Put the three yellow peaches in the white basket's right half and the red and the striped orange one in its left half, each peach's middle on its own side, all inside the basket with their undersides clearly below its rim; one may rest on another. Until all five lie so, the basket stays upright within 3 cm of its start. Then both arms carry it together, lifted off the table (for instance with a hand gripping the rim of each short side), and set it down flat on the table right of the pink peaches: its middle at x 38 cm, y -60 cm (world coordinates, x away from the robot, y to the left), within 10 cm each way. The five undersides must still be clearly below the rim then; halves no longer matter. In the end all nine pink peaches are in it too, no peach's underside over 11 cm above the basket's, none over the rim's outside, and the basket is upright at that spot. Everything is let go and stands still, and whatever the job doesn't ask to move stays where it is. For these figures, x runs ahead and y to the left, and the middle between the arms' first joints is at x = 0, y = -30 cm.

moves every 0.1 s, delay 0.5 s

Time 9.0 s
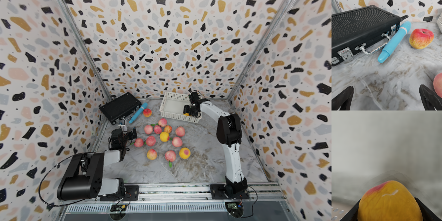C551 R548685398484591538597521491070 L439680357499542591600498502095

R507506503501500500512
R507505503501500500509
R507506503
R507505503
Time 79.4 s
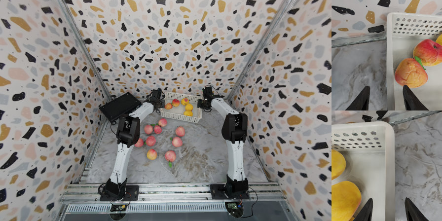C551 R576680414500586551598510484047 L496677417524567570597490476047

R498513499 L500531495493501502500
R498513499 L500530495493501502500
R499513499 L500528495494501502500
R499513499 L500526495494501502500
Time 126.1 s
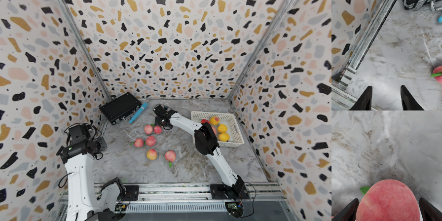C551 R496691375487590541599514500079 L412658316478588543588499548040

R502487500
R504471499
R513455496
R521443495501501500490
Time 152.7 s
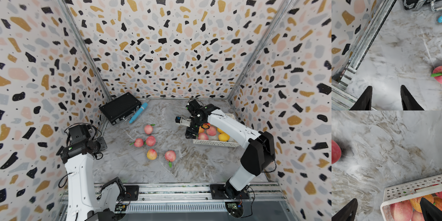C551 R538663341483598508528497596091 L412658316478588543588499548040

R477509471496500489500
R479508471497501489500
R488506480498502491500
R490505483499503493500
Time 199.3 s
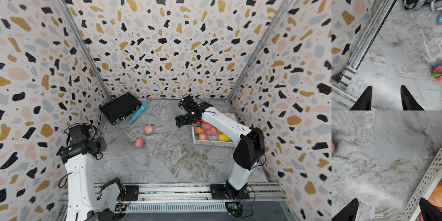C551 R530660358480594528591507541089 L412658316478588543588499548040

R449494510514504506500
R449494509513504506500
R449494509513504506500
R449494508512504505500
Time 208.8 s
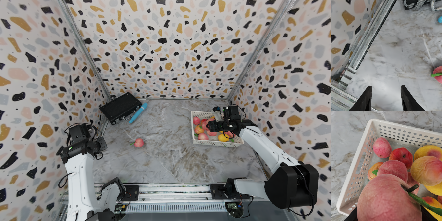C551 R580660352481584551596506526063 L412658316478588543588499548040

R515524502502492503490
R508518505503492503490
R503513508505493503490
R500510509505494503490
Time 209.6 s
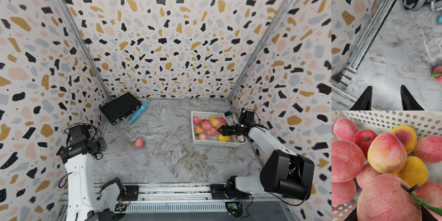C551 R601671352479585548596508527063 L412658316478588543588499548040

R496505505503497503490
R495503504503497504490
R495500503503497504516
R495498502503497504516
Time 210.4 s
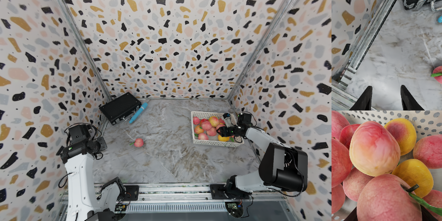C551 R602678355479584549595507529064 L412658316478588543588499548040

R495496498501497504500
R495492499501497504500
R495492499501497504500
R495493499501497504500
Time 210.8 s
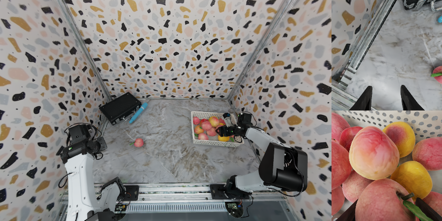C551 R602678355479584551595506529078 L412658316478588543588499548040

R495492499501497504500
R495492500502497504500
R495492500502497504500
R496492500502497504500
R496492500502497503500
R496492500502497503500
R496492500502497503500
R496492500502497503500
R496492500502497503500
R496492500502497503500
R498492501502498502500
R499492502
R500493502
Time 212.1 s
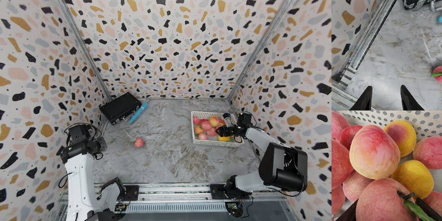C551 R602678355478584550595507530078 L412658316478588543588499548040

R500493502
R500494502
R501494502
R500494502
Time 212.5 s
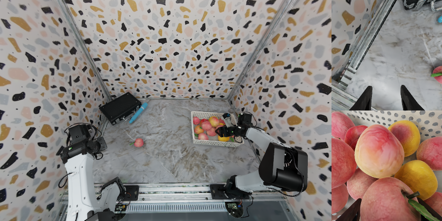C551 R601678354475583549594509531078 L412658316478588543588499548040

R500494502
R501494502
R501494502
R501494502
R500494502
R500494502
R500477502
R499459502
R495441500
R489435495501499500500
R477453487498498501500
R466472482495497502500
R457492479493496502500
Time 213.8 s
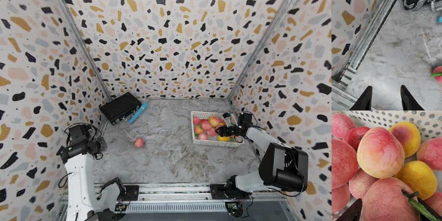C551 R601675355475583549594510532078 L412658316478588543588499548040

R457498482494497501500
R460500486497498499500
R461502488498498499500
R462507488498498498500
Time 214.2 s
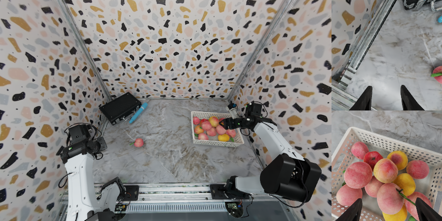C551 R599654356475580555594506534078 L412658316478588543588499548040

R462509490498497498500
R463510492499497498500
R463509494501497498500
R463508495502497498506
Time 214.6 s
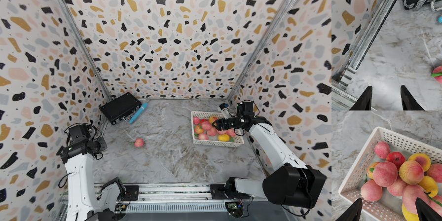C551 R583651352469581550590508543078 L412658316478588543588499548040

R462508496502497498506
R463507497503497498500
R463508498502497498500
R462512498501497498500
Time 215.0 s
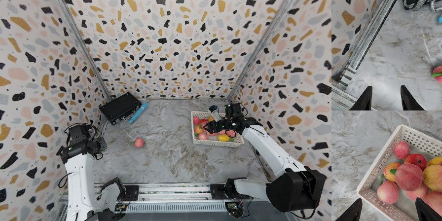C551 R569653348465582545586508551078 L412658316478588543588499548040

R461514499501497498500
R460513500501497498500
R460510501502497499500
R460508502503497499500
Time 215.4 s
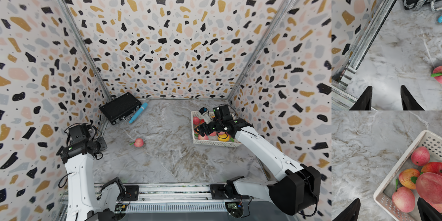C551 R556654345462582543580507559083 L412658316478588543588499548040

R458504503504497500500
R456502504505496500500
R455502504505496500500
R456503503504496500500
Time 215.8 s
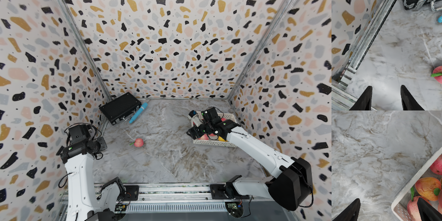C551 R542657341459583538575506566083 L412658316478588543588499548040

R456504503504496500500
R456504502504496500500
R455505502504496500500
R455505501504496500500
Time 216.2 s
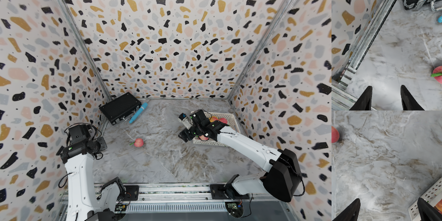C551 R529660339456583535568505573083 L412658316478588543588499548040

R454506501504496500500
R454506501504496500500
R454506500504495500500
R455506500503495500500
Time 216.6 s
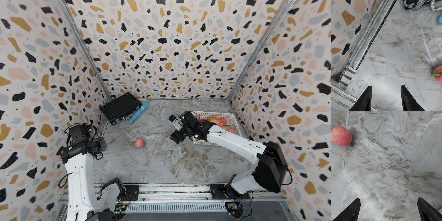C551 R515662337454583531561504579083 L412658316478588543588499548040

R455507499503495500500
R455507498503495499500
R455510496503495498500
R456511496502496498500
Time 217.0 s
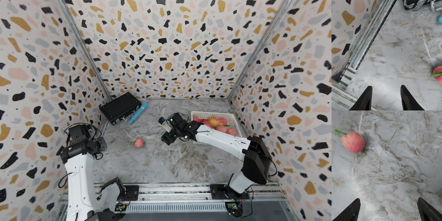C551 R501664335452583528554503584083 L412658316478588543588499548040

R459513495502497497500
R473512497502499497500
R477512497501500496500
R479512498501500497500
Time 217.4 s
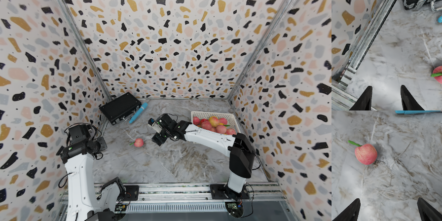C551 R487664334448582526547502588083 L412658316478588543588499548040

R477512499501501497500
R482514497501501497500
R486515497501502496500
R488515498501502497500
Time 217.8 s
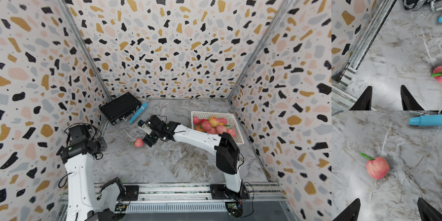C551 R474665332447581524542501591083 L412658316478588543588499548040

R488514499501503497500
R489514499500503498500
R490514499500503498500
R490514499500503498500
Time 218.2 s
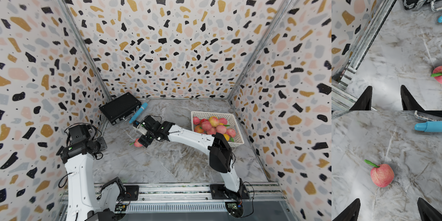C551 R468666332446581523540500592083 L412658316478588543588499548040

R489513499501503498500
R491513499501503498500
R494512499501502498500
R497511500500503498500
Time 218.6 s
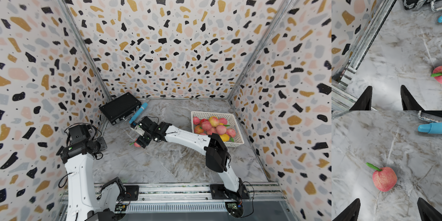C551 R464667331447582523540500592083 L412658316478588543588499548040

R497510501501503498500
R497510501501503498500
R497511501501503498500
R497511500500503498500
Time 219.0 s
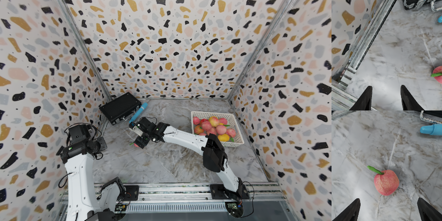C551 R462668331447582523540500592083 L412658316478588543588499548040

R497511500500503498500
R497511500501503498500
R497511500501502498500
R498511500501502498500
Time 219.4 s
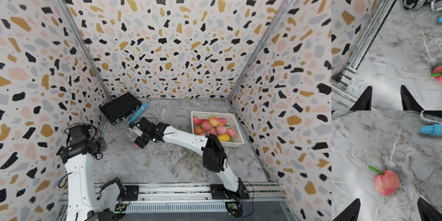C551 R462668331447582523540500592083 L412658316478588543588499548040

R497511500501502498500
R498511500501502498500
R497511500501502498500
R498511500501502498500
R497511500501502498500
R498512500501502498500
R498512500501502498500
R497511500501502498500
R497511500501502498500
R497511500501502498500
R497511500501502498500
R498511500501502498500
R498510500
R498506500
R498502501
R498502501
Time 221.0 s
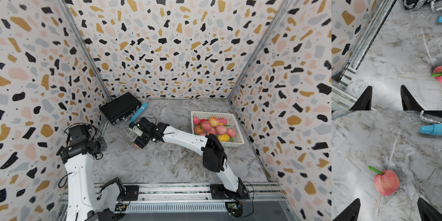C551 R462668331447582523540500592083 L412658316478588543588499548040

R496510501
R494519502
R491531503
R489541503
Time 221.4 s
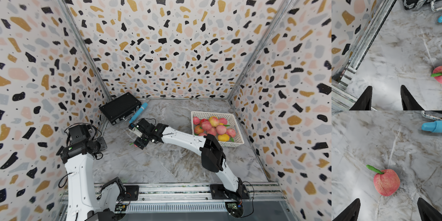C551 R462670331449583523540499592083 L412658316478588543588499548040

R489546503
R489546503
R490538503
R490532504
R492523503
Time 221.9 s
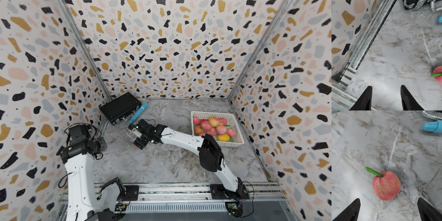C551 R460674332448582524540499591083 L412658316478588543588499548040

R494518502
R495510501501502501460
R497506501501502501460
R498505500500501501476
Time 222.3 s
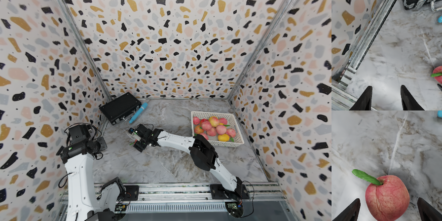C551 R458687333450583523540499591083 L412658316478588543588499548040

R498505500500501501480
R498505500500501501480
R498505500500501501480
R504488498
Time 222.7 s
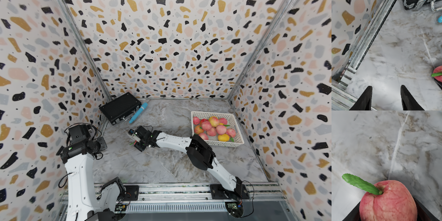C551 R456691333449583524541499591066 L412658316478588543588499548040

R510471495
R520455494500502500490
R529440494500503501490
R533434497500505502490
R536439500500506503490
R540453502499509502490
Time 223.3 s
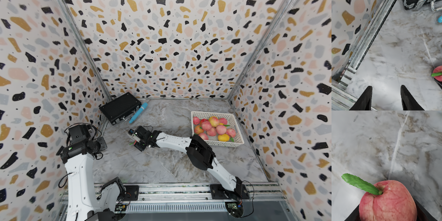C551 R456692333449583524541499591062 L412658316478588543588499548040

R546465504497511500490
R549471506496513499490
R550470506497515500490
R551471506497516501490
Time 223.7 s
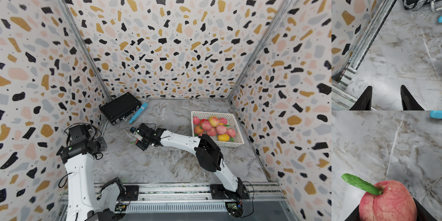C551 R462678330449583524542500591062 L412658316478588543588499548040

R552472505497516502490
R551474506497516502490
R552477506497516502490
R552480506497516501490
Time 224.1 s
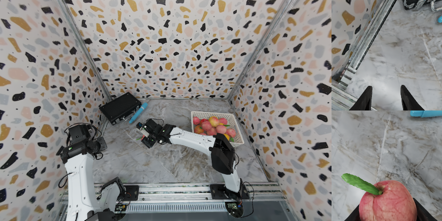C551 R474669331452584526550502587062 L412658316478588543588499548040

R553483505497516501490
R554486505497516501490
R554488504497516501490
R554489504498516501490
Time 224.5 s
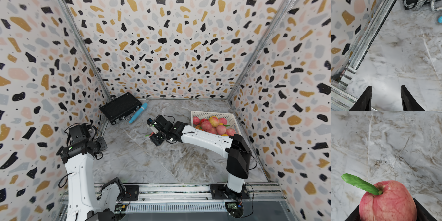C551 R488663332455584529562506579062 L412658316478588543588499548040

R553490503498516501490
R554492503497515501490
R554494503497515500490
R553497502497515500490
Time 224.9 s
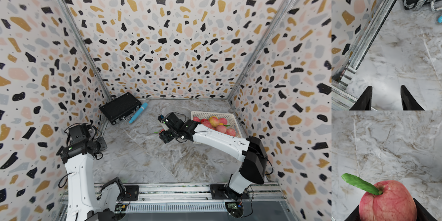C551 R502659334459585532572509568062 L412658316478588543588499548040

R552499500496514501490
R552501499496514501490
R551501499496514501490
R549502498496514501490
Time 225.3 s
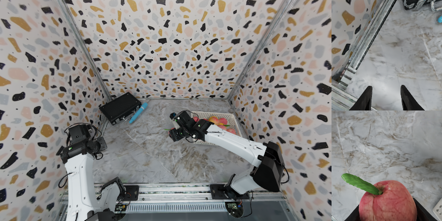C551 R517658336463586536582512556062 L412658316478588543588499548040

R548504497496513502490
R548506497496513502490
R548507497496513502490
R546508497496512502490
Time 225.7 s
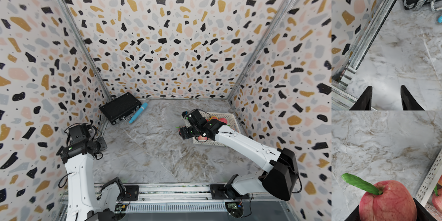C551 R533658338469587538590513542062 L412658316478588543588499548040

R545510497496511502490
R544512496497509502490
R543513496497507501490
R540514497499504501490
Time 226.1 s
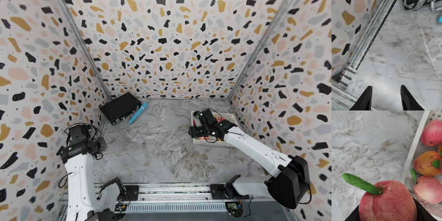C551 R548660340475588540595515527062 L412658316478588543588499548040

R538514499500502501490
R534516500
R528515501503497501490
R520512501503496501490
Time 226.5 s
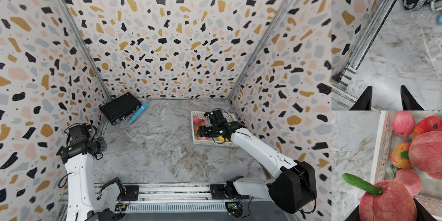C551 R563664341480590539598517511062 L412658316478588543588499548040

R514512502503495501490
R509512502503495501490
R508514501502496501490
R506513500501496501490
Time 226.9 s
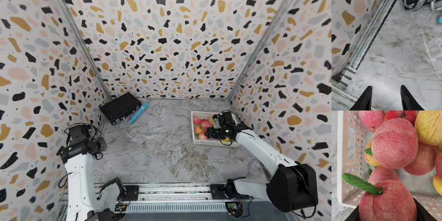C551 R577670342483591537599517503062 L412658316478588543588499548040

R504510500501497501490
R502510500501497501490
R501509499
R501507498501498501514
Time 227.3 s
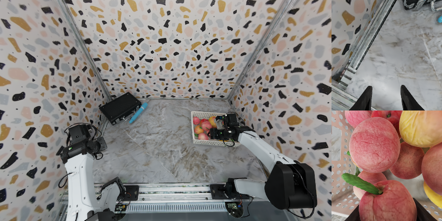C551 R582673343483591538598517504062 L412658316478588543588499548040

R501505498501498501513
R500503497501499501511
R500503497
R500503496
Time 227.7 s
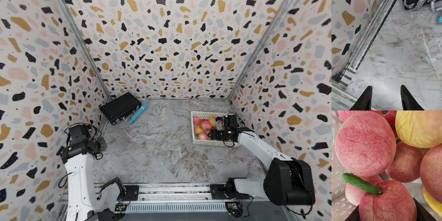C551 R584677343482591538598517506062 L412658316478588543588499548040

R500503496
R501500496
R502498497
R502498497
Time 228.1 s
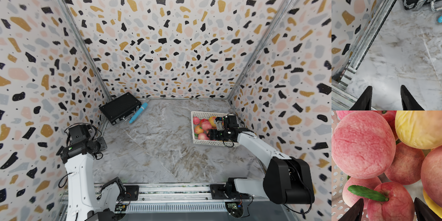C551 R584678344482590539598517507073 L412658316478588543588499548040

R502498497
R501498497
R501498497
R500498498
R500498499
R499497499
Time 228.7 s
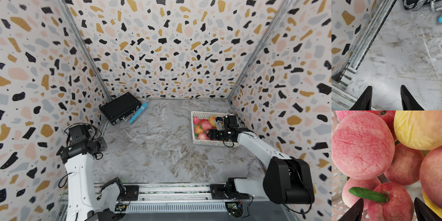C551 R584678344482590539598517506073 L412658316478588543588499548040

R500497499
R500497500
R500497500
R500497500
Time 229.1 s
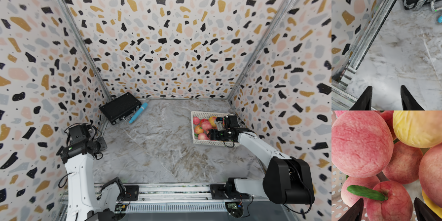C551 R584678344481590539598518507073 L412658316478588543588499548040

R500497500
R500497500
R500497500
R500497500
R500497500
R500497501
R500497501
R500497501
R500498501
R500498501
R500498501
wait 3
R503482499
R507466497
R511449492
R512443483
R510453473496498500500
R508465467493498501500
R504482468491498501500
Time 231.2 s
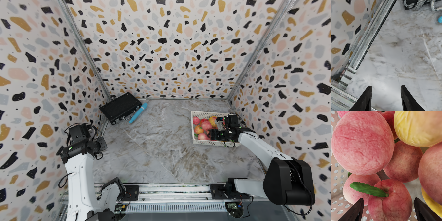C551 R585675343481590539598518507073 L412658316478588543588499548040

R502491473492498501500
R499499481493498501500
R499502489495499501500
R498503494497499501500
